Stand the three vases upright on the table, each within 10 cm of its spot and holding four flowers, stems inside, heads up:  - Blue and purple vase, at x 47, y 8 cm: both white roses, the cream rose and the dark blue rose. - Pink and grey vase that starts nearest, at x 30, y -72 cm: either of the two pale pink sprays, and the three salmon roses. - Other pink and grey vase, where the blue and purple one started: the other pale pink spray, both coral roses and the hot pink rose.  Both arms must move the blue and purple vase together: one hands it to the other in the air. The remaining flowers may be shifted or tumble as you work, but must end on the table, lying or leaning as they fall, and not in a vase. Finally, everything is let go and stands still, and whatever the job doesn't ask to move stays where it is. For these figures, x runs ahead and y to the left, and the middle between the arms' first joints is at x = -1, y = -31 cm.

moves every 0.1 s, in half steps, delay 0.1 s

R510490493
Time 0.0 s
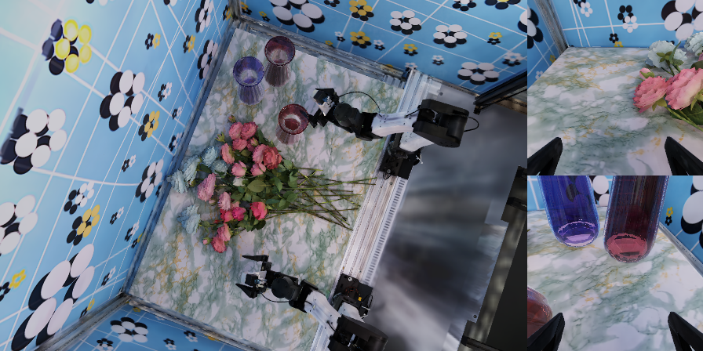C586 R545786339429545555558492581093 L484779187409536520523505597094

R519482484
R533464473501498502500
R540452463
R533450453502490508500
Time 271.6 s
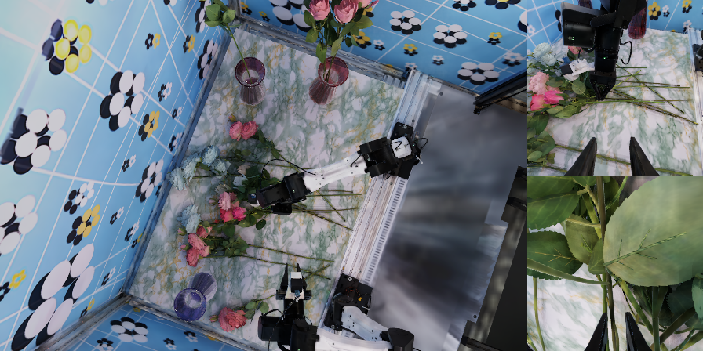C586 R516795238483590459498541591015 L528745198503547588600500497029

R496500497
R496498497
R496498497
R496498497
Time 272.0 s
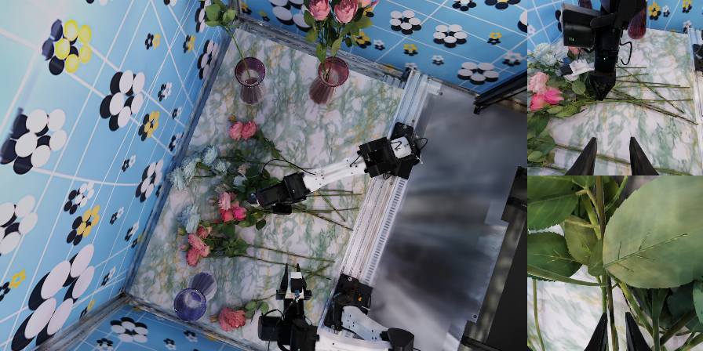C586 R516795238483590459498541591015 L528745198503547588600500497029

hold
hold
hold
hold
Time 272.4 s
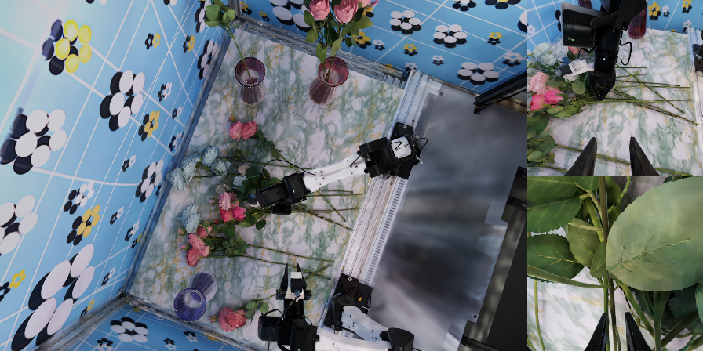C586 R516795238482589459497541591015 L528745198503547588600500497029

R500498500500500500485
R500500500500500500485
R500498500500500500495
hold
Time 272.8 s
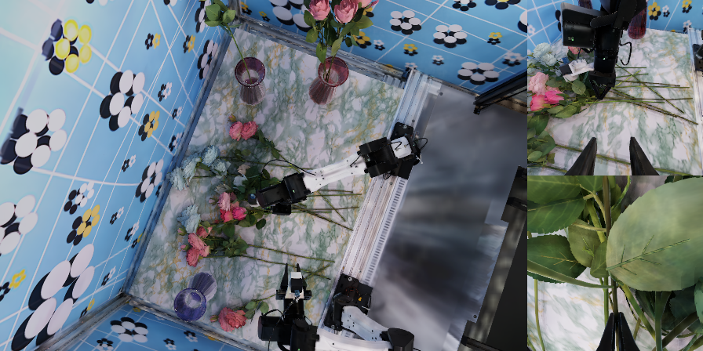C586 R516795238482589459497541591002 L528745198503547588600500497029

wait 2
R500488500499500503499
R500476500
R500458500501502506499
R500438500500504509499
R500412504503506516499
R497384508504506522499
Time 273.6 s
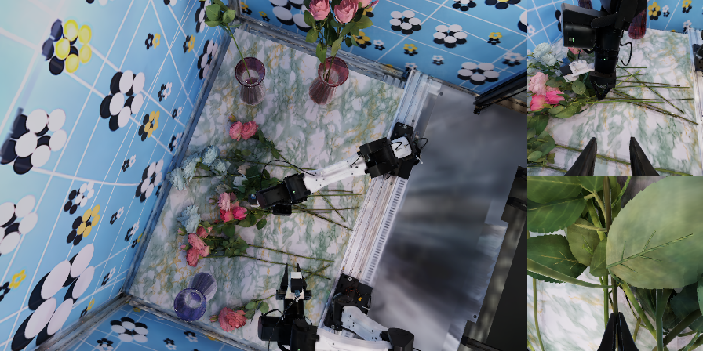C586 R516795238482590460498540592001 L528745198503547588600500497029

R495360513508508530499
R495352518512510534499
R497352521517512534499
R496354524519512535499
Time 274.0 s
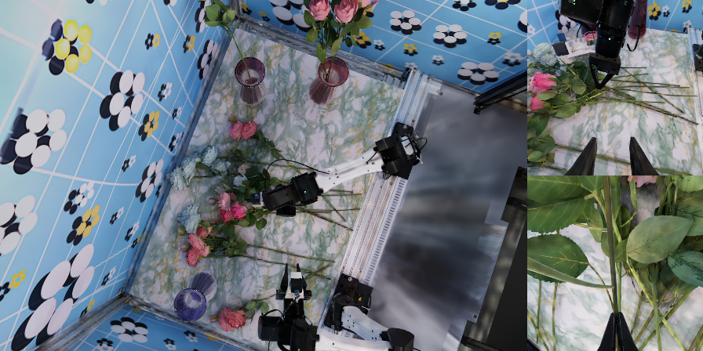C586 R516780239471589466497535594001 L528745198503547588600500497029

R493352528520512537499
R494350534524512540499
R497346539526510541499
R499342543530508543499
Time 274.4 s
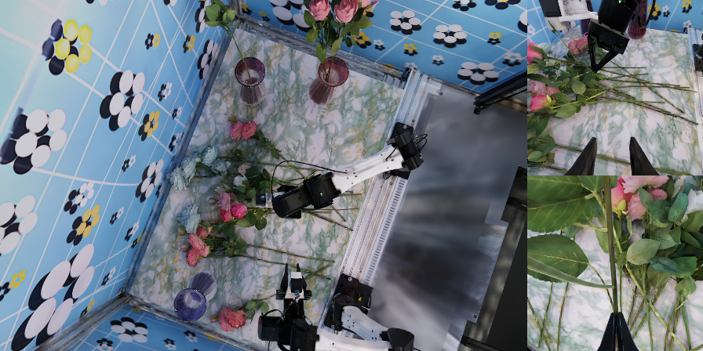C586 R515764241457587476496525597001 L528745198503547588600500497029

R500342547533508544499
R504342549535506545499
R506358548533506540499
R507374546528504535499
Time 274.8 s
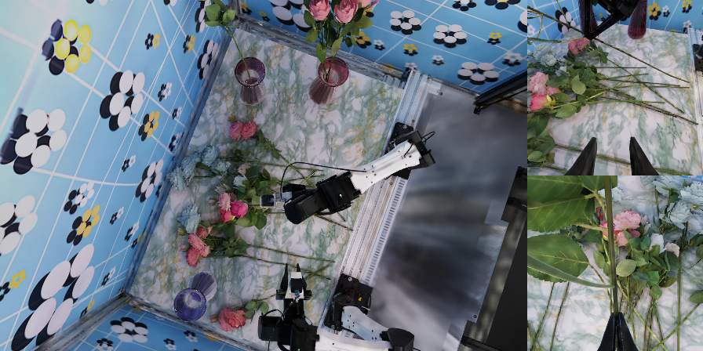C586 R514747245442581490495510599001 L528745198503547588600500497029

R505406538521504525499
R506430530513502518499
R506446522507502514499
R505452515503500512499
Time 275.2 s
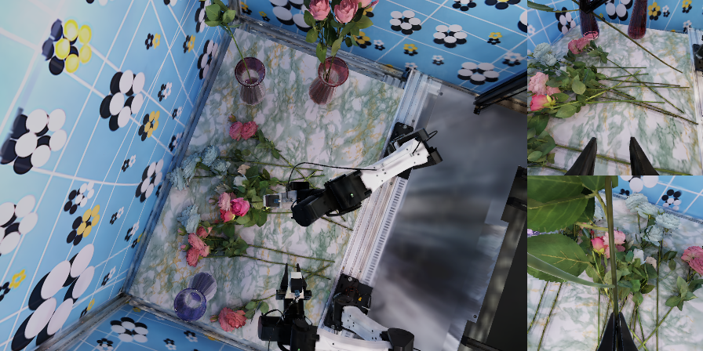C586 R514739248436576498496499600001 L528745198503547588600500497029

R506450513502500513499
R505450511502500513499
R504452509499500512499
R503460505498500510499
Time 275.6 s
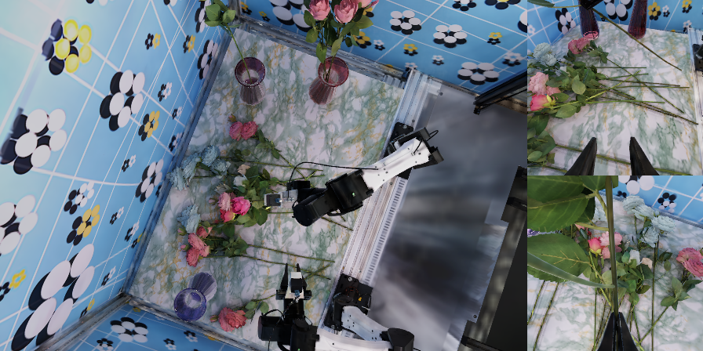C586 R514736250434575500496497600001 L528745198503547588600500497029

R501478502498500505499
hold
R499510498
R499512498
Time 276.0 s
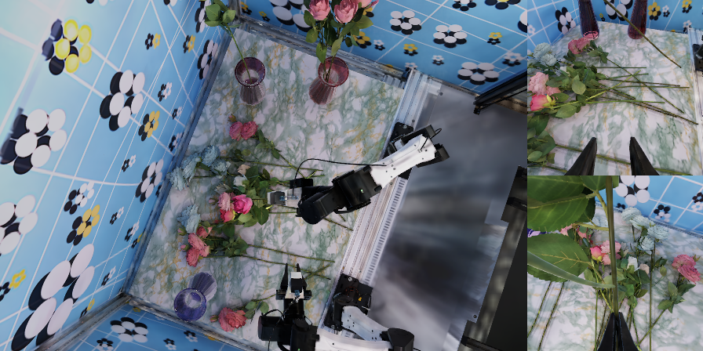C586 R515731250431572499497498600001 L528745198503547588600500497029

R499512498
R499512498
R499512498
R499512498
R499512498
R499512498
R499510498
R499510498
R499508498
R499508498
R498506496
R496504497
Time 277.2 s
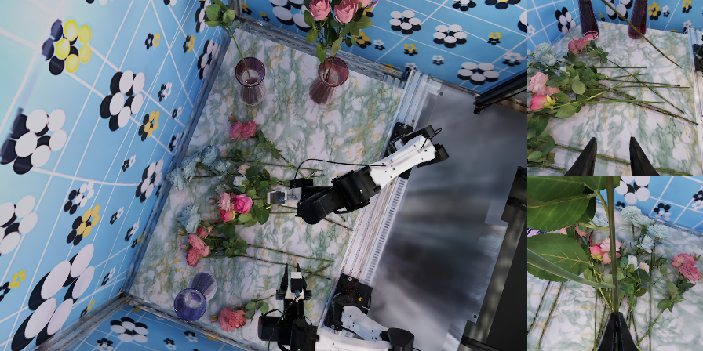C586 R515732251431573499497498600001 L528745198503547588600500497029

R496504497
hold
hold
hold
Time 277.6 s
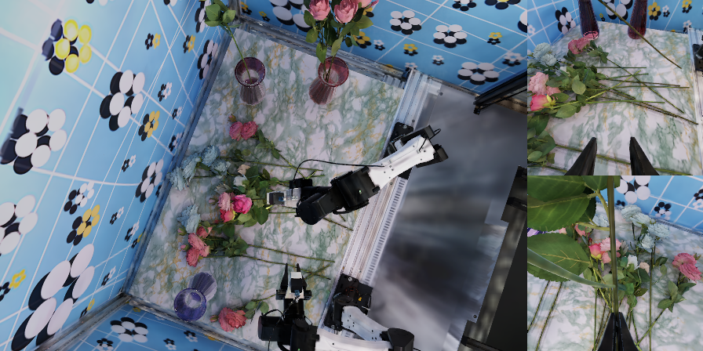C586 R515733250432573499497498600001 L528745198503547588600500497029

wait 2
R497478512501504511499
R495458527504506518499
R494426552506512530499
R494390574509516542499
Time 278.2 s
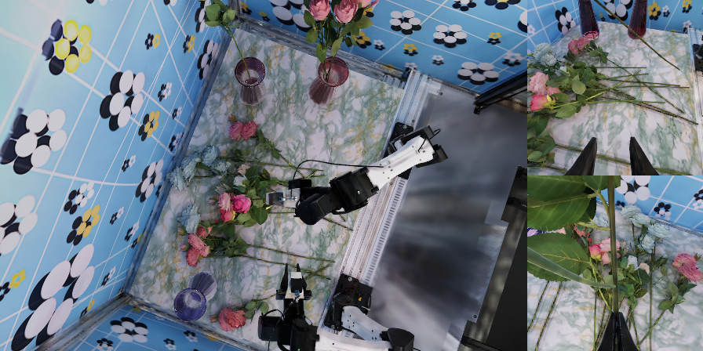C586 R514733250431573500497497600001 L528745198503547588600500497029

R495356591508520554499
R496374578507518546499
R494378579507520547499
R493384577511520546499
